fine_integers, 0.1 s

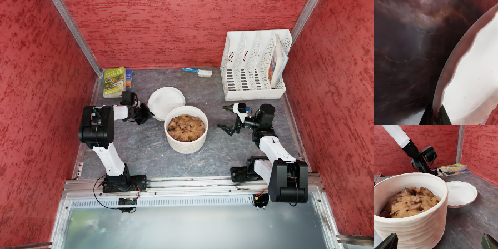R 227 -173 192, 40 91 -9, 92 -40 1, 89. L 368 178 18, 32 -55 -77, 42 -64 64, 3. Camera -198 18 957, 46 -3 -89, -8 -100 -1
22683,-17310,19248,-15885,-10446,-14523,8860,36765,17846,1838,23638,6913,2166,349

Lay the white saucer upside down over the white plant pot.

22699,-17333,19250,-15894,-10435,-14512,8860,37184,18123,3978,23687,6926,2307,24
